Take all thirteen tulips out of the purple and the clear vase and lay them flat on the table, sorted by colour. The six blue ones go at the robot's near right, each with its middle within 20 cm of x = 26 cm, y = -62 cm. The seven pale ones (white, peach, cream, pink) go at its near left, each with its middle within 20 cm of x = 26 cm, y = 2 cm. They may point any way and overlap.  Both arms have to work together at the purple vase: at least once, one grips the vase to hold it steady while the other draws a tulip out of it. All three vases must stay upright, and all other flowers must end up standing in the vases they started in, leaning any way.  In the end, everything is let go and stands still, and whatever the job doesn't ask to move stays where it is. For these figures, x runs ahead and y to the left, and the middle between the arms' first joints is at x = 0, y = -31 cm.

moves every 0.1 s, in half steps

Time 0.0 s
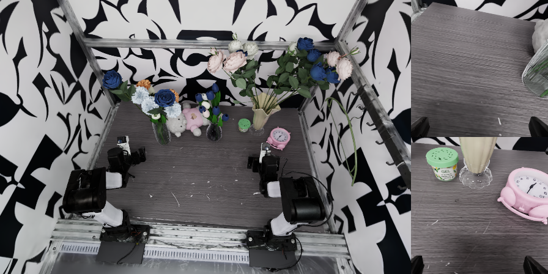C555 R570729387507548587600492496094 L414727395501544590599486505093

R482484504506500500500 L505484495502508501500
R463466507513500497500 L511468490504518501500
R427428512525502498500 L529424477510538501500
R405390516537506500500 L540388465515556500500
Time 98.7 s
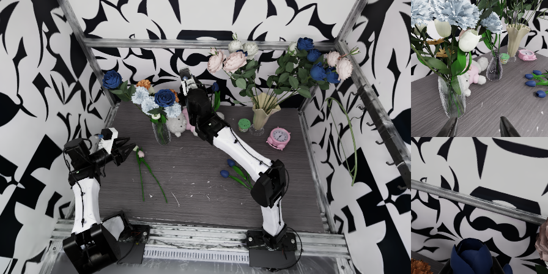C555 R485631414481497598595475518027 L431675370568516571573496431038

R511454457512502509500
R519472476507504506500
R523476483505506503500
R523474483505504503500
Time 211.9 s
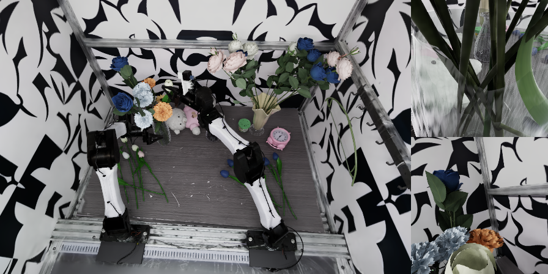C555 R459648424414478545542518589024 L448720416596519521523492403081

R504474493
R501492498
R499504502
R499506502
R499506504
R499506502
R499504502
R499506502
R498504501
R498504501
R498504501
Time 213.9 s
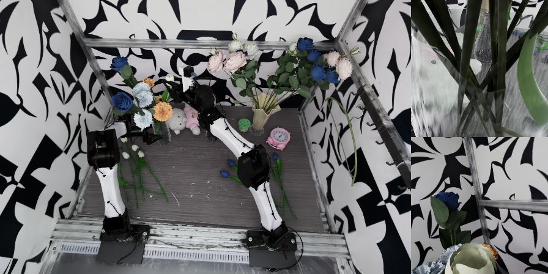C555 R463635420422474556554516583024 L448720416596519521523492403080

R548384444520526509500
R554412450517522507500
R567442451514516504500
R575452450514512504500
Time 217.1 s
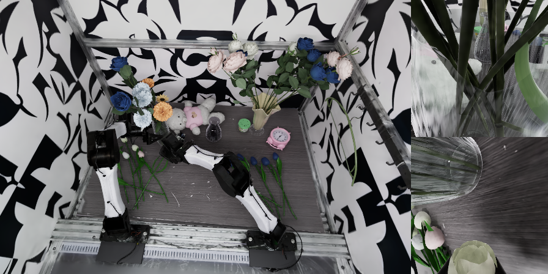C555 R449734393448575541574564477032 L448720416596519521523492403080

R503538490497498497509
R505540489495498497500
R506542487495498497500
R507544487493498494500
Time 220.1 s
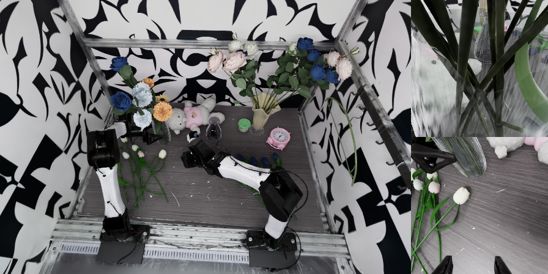C555 R479709374447569550584536540037 L448720416596519521523492403080

R597392476582460470500 L500506500500500500514
R578408485573470474500 L501504498500500500510
R560426491559478478500 L505480495504502493500
R534450503541486486500 L507464496507504489500
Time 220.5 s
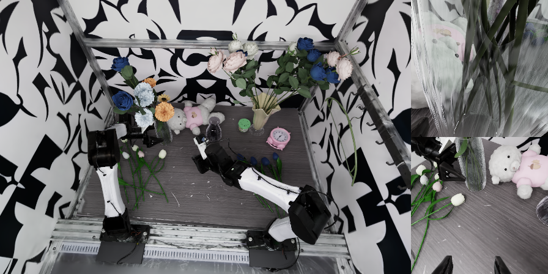C555 R491696368444556561578510562037 L447727416594526523526490404093

R521472508525494490500 L509460498507504489500
R514482510516498494500 L509458498509504490500
R512484509511500497500 L507460498509504490500
R511484507508502500500 L507464498506504491500
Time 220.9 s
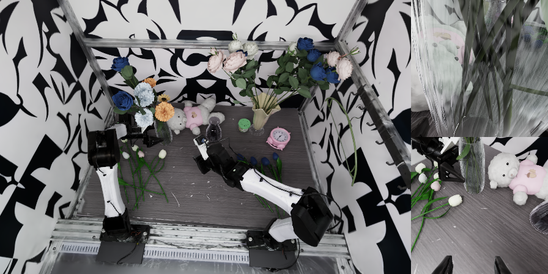C555 R492694367444554563575501566037 L447726416594524523526490404093

R511484507508502500500 L505470497505504495500
R511486505506502502500 L504478499
R507486504 L502488501
R503490503 L499494502
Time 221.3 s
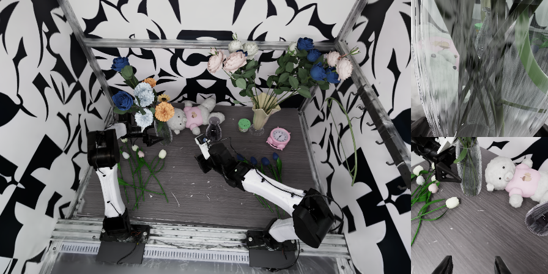C555 R494693368444552565576499565037 L448722416595521522524491403093

R500496500 L499496504
hold
hold
hold
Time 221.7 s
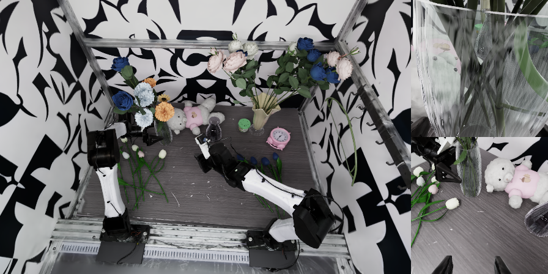C555 R494692368444552565576499565037 L448722416595521522524492403093

hold
hold
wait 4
L488500497
L476498496
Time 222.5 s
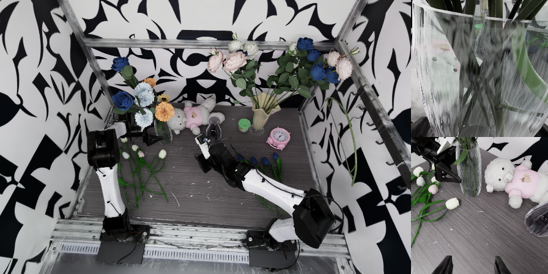C555 R494692368444552565576499565037 L448721416596521521523493403093

L451492491
L430492484
L418502474492496498500
L423522461482496497500
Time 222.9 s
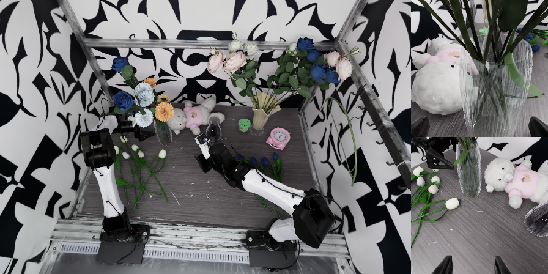C555 R494692368444552565576499565037 L437713417595521524525501403093

L436518429467488502500
L437498411458478510500
L435472386457462522500
L428434380465448532500
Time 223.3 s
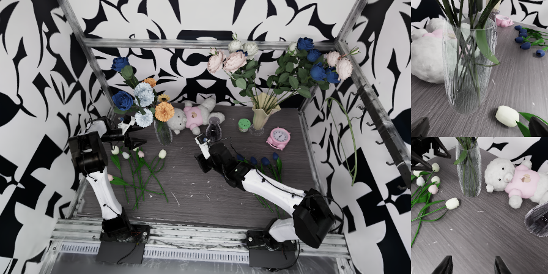C555 R494692368444552565576499565037 L428711402590530531536486408093

L426424387476436535500
L427436402485426535500
L430464411489418526500
L430476420493414517500
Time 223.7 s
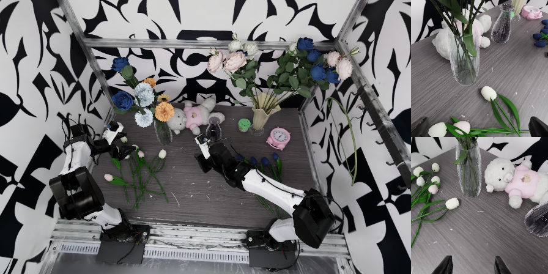C555 R494692368444552565576499565037 L420696382568545558567494426093

L438486444497426510500
L446490469501438504500
L460506496498460499500
L467522506493474496500
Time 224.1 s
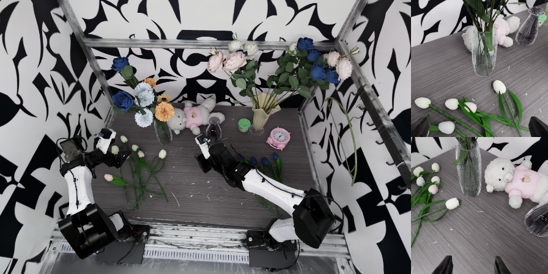C555 R494692368444552565576499565037 L415691375548545575584500446093

L474524512493484496500
L479524511494488498500
L481524508494492498500
L484524506494492498500
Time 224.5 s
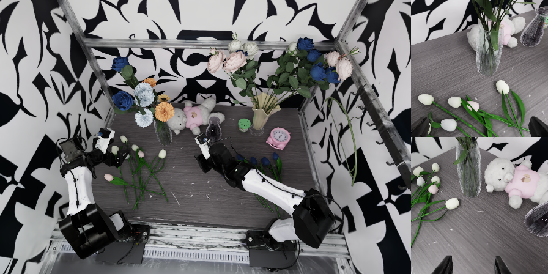C555 R494692368444552565576499565037 L413692375546546576586499449093

L486520505494494498500
L491514504
L495504503
hold
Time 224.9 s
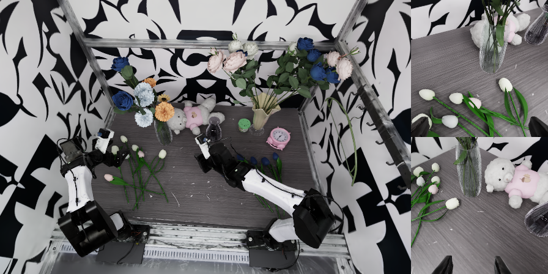C555 R494692368444552565576499565037 L412694376544547576587497451093

hold
hold
hold
hold
